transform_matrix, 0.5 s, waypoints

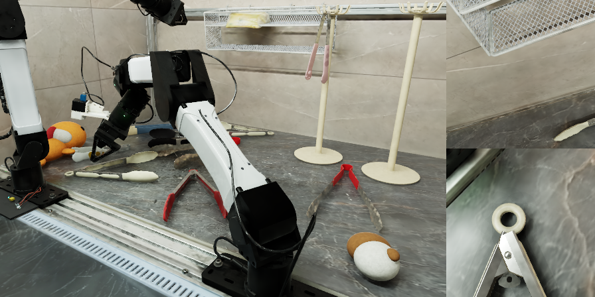R 159 249 67, -41 48 -78, 75 67 2, 94. L 449 193 383, 92 5 -38, -9 -94 -34, 16. Camera -374 -458 372, 80 49 -34, 53 -85 0
right matrix: -0.524 0.747 -0.409 0.159 0.573 0.665 0.479 0.249 0.630 0.016 -0.777 0.067; gripper: 0.094
left matrix: 0.372 -0.090 0.924 0.449 -0.351 -0.935 0.051 0.193 0.859 -0.343 -0.379 0.383; gripper: 0.016

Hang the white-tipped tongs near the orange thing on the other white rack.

right matrix: -0.518 0.735 -0.438 0.150 0.575 0.678 0.457 0.246 0.633 -0.015 -0.774 0.064
left matrix: 0.373 -0.090 0.923 0.449 -0.352 -0.935 0.051 0.193 0.859 -0.344 -0.381 0.382; gripper: 0.015
